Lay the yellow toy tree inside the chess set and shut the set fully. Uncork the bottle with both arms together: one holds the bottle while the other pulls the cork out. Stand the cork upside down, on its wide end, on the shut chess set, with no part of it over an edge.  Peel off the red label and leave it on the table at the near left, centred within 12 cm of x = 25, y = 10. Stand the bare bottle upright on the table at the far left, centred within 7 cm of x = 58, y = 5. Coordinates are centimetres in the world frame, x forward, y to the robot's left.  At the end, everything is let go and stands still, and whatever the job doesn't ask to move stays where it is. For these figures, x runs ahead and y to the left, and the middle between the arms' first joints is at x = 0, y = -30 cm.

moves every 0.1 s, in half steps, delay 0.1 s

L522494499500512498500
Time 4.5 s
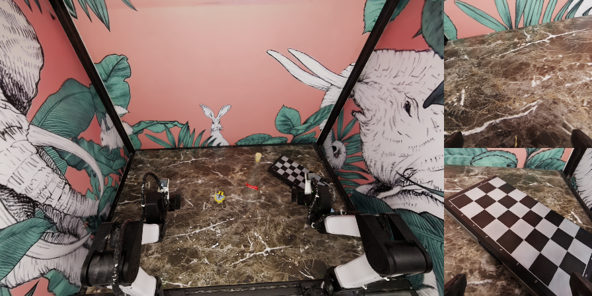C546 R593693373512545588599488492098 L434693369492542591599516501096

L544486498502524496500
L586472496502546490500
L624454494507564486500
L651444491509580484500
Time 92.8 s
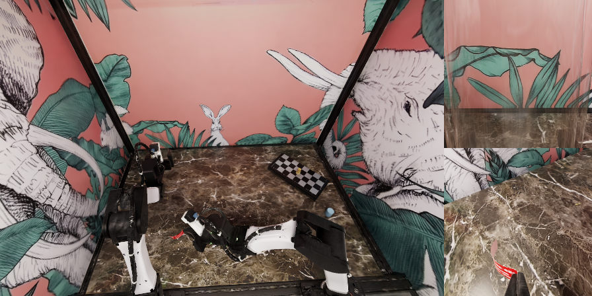C546 R459688319414542527536516592001 L424669411492507599600501508073

R405536511504508510500 L483568523500492500490
R403538515502508510500 L487560513500494500490
R413544516500506508500 L490546508502494500490
R427552512500506504500 L490534506504494500490
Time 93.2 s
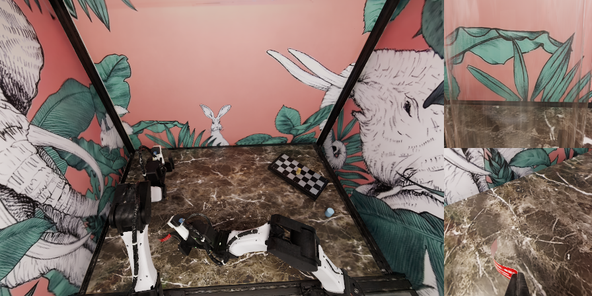C546 R444695320412539528537515592001 L423679414489510599599501511073

R447552509 L490522504506494500490
R460550506 L492518502504494500490
R476540503 L492518502
R486530501 L492518500
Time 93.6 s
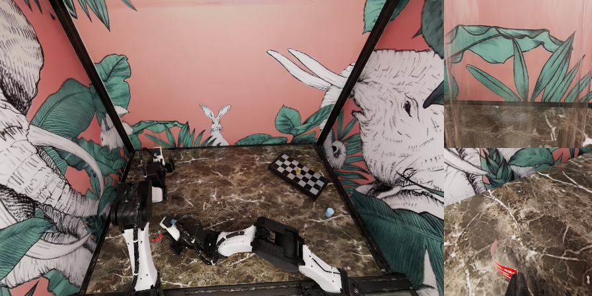C546 R437700321412538529537515592001 L423680415489507599599501511073

R492520500 L492520500
R492516500 L494520500
R492516500 L494520500
R492516500 L496516500
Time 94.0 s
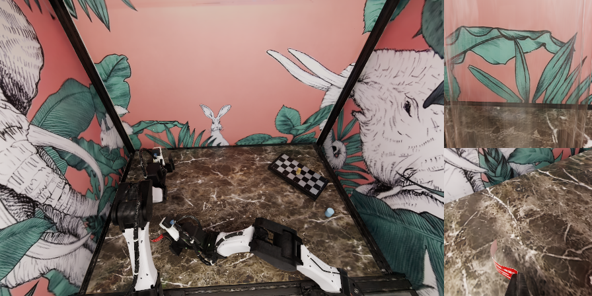C546 R436702321412538529537515592001 L422680415488506599599501512073

R492516500498504500530 L498518500496500500525
R494512500498502500530 L500518500494500500525
R496502502500502502520 L500518500494500500523
R500498502 L500548494482500497500
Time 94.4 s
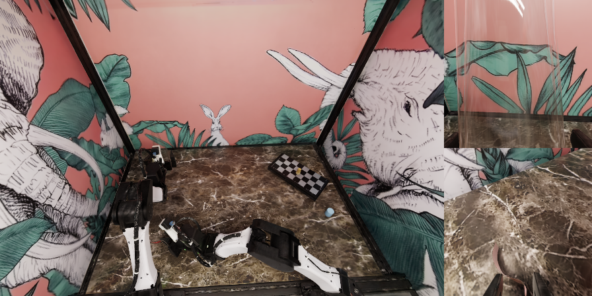C546 R435704321413539530539516591030 L421675416487498599599501513095

R512480497 L502564492476502497500
R522466491 L502564492476502497500
R543448486 L505552474478500497500
R555420483 L504536458480500497500
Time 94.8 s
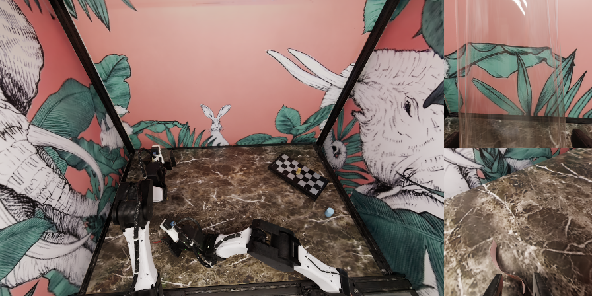C546 R437705321414540531540516590030 L421676416487499599599501513096

R575392482 L507504442486500499500
R593386481502498508500 L507456438494500500500
R591408482502498506500 L507412432494500500500
R579428490 L509398430488500497500
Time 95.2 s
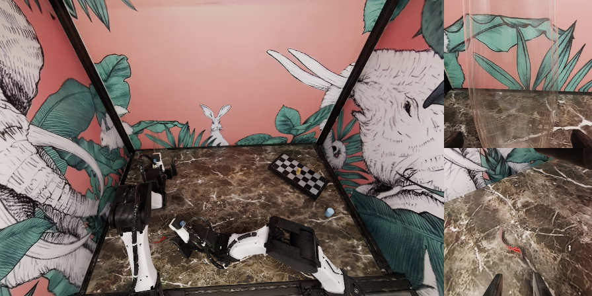C546 R449695317414540531540516590030 L423681406487510599599501513096

R546454496 L507416434482500497500
R526472497 L507444442476500497500
R514480501 L504494462474500497500
R512480503 L501528476474500497500
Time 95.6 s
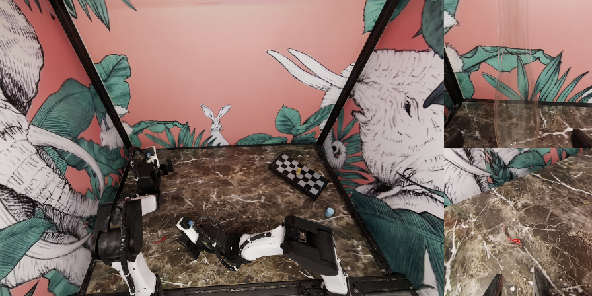C546 R455690316413539531539516590030 L424662398487510599599501513096

R512480503 L501540486480500497500
R512480503 L500528490486500497500
R510480502 L500516492492500500500
R506482502 L500510492494500500500
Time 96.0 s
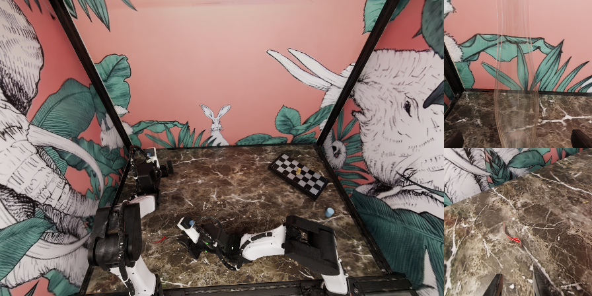C546 R456689316413539531539517590030 L424666396487518598599501513096

R504490500 L500506494
L500500496
R502506500 L500492498
R500506500 L500488498
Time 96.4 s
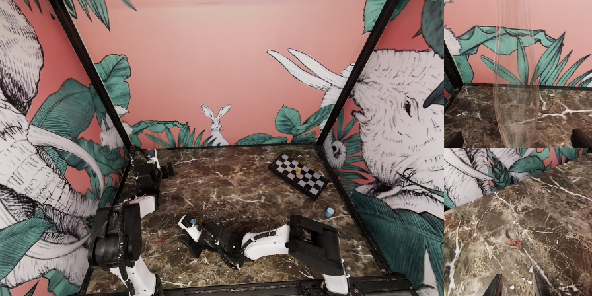C546 R457687316412538530538516591030 L424668395487521597599501513096

L500488498
L500490500
hold
hold
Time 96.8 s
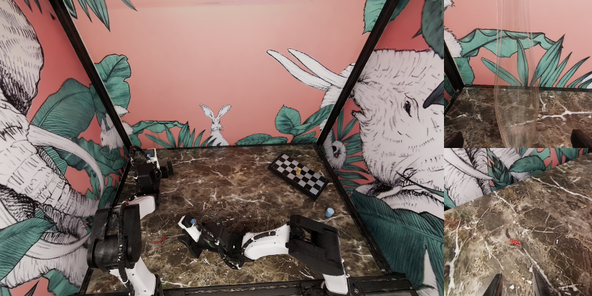C546 R457687316412538530538516591030 L424667395487520597599501513096

hold
hold
hold
hold
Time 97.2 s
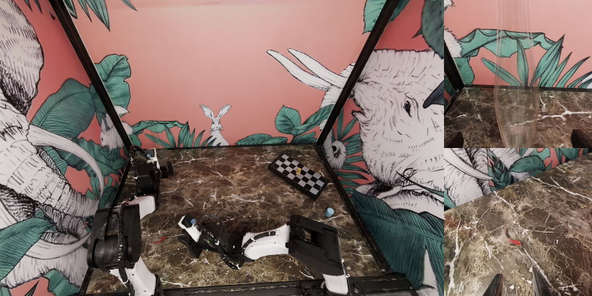C546 R457687316412538530538516591030 L424667395487520597599501513096

hold
hold
hold
hold
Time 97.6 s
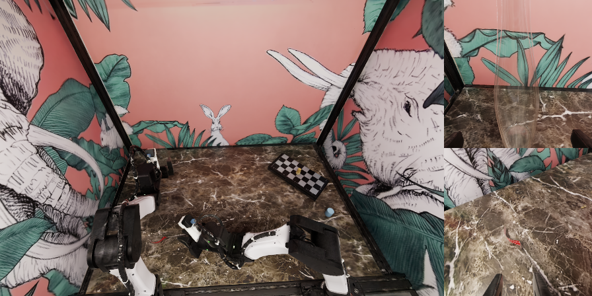C546 R457687316412538530538516591030 L424667395487520597599501513096

hold
hold
hold
hold
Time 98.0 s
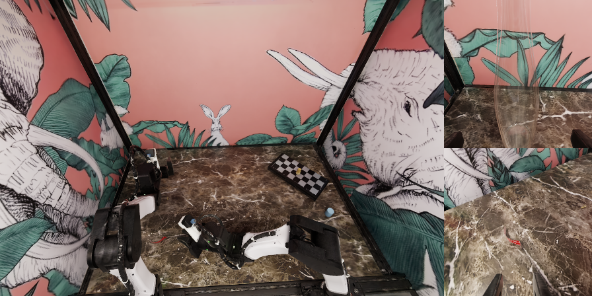C546 R457687316412538530538516591030 L424667395487520597599501513096

done
